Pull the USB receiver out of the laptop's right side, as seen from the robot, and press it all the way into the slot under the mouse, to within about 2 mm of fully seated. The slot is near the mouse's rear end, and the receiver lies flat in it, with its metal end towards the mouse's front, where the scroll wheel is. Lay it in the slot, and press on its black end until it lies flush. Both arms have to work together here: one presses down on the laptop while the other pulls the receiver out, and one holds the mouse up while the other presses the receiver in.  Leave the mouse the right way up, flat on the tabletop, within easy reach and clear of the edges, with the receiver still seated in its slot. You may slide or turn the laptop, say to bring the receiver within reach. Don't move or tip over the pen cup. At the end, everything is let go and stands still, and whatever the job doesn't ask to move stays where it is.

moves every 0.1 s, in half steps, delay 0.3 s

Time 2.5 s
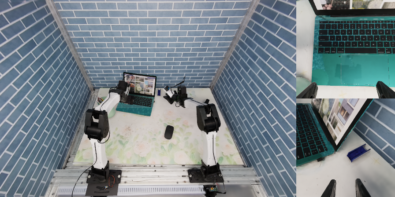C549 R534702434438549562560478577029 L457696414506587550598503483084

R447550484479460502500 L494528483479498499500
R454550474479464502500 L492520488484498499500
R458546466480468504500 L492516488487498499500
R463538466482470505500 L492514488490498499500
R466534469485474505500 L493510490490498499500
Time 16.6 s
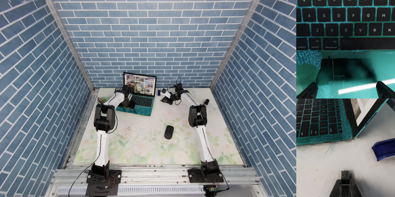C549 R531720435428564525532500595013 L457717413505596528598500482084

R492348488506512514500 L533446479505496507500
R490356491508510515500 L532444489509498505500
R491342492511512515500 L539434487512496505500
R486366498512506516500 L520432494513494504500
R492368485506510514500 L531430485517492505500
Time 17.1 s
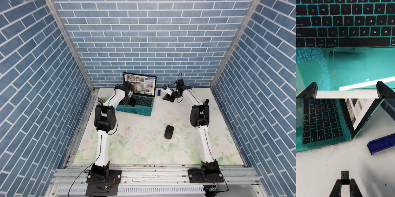C549 R534709432433569526540504592013 L459710413503596526598502481084

R495360476503516514500 L547428475521492506500
R500340470502520513500 L565422468529494507500
R492348479509514514500 L559414486530496503500
R485368489513508518500 L537410504530494500500
R488376484512510516500 L531410504532490497500
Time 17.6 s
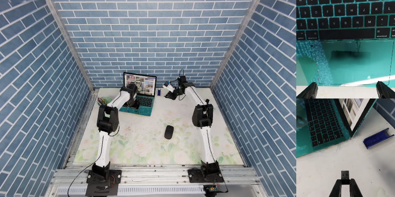C549 R537699428438573529550508586013 L467712407498597525597507479084

R493370472508514515500 L535412492535488500500
R498352460506518514500 L558408475538492500500
R490360472511512515500 L556404486535494497500
R485378481513508518500 L540408501534494493500
R489386474511510515500 L533410500535490492500
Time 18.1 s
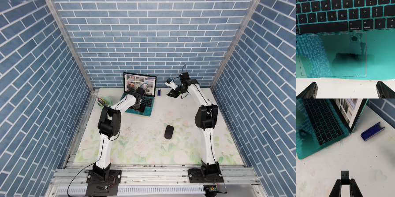C549 R541688423444577531560512579014 L477711401494595532597513478084

R494380462508516515500 L536414487537490493500
R499360448508520515500 L557408474541492491500
R494364456512516516500 L561406481538496489500
R495368455512516516500 L563406482540494486500
R498382449509518514500 L557410482540492483500
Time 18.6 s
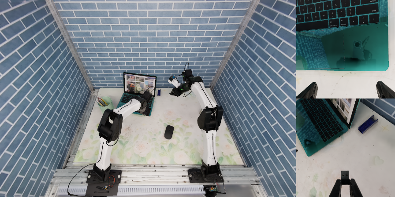C549 R545678417450580533570514570014 L487708395493591541596517477084

R502388439505522513500 L557416474543492483500
R495394449508516515500 L550416481538492483500
R498392446511516515500 L559418481539494479500
R499396442509518517500 L559420481539494476500
R504394433508522515500 L560426471539494476500
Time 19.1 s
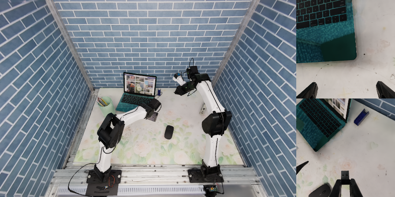C549 R550665407458583537580514559014 L500706385497585552595519474084

R498400446512518516500 L550422481534494477500
R499402445512518516500 L557426476534494475500
R502410439511518515500 L556430475534494472500
R504410430509522514500 L559436465536494470500
R499416442512516516500 L551432477531494472500
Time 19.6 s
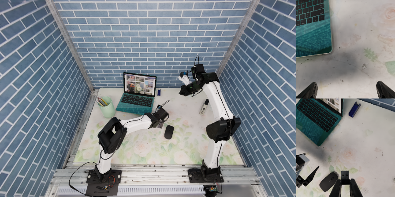C549 R556655396466585540588514546014 L512707376503579561594518472084

R499418442513516515500 L554434474531496469500
R501424443513518515500 L553436472530496468500
R503426438511520515500 L554446462528496466500
R497430451515514516500 L548440471526494469500
R491434462516510518500 L550440473524494468500
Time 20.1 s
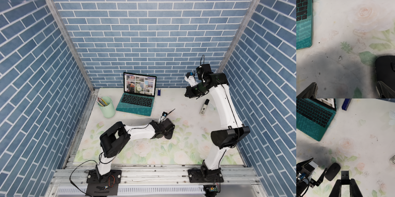C549 R561648384474587541594513532014 L521710366510573568594516469084

R486442474516506518500 L540444480523494469500
R484448482516504518500 L533452479521494471500
R481450485516502518500 L528456482519494474500
R480448489519502518500 L531452485517494475500
R478446491519500518500 L525450493515492475500
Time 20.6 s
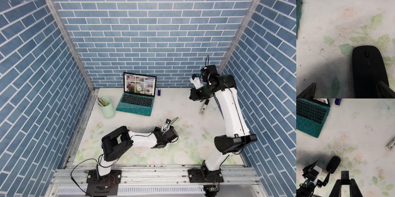C549 R565644375479588542597513522013 L529713356518566573594511467084

R477448495519498518500 L521454498515492478500
R473450500521496519500 L515460498512492481500
R473448503522496518500 L514462497511492483500
R472446504523496519500 L515464495511494483500
R472446504523496519500 L515468495509494484500
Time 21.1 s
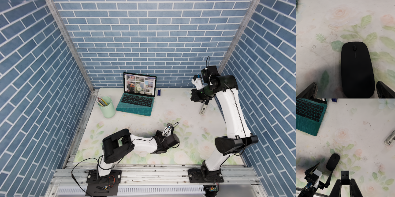C549 R566644373481589541597512519014 L532713351523562575594507466084

R475450507522494518500 L514468497511494485500
R476460508519494515500 L511464502509492487500
R481474512512496511500 L509462505508492486500
R488488510506498505500 L507460510508492486500
R493496507 L507460510507492487500
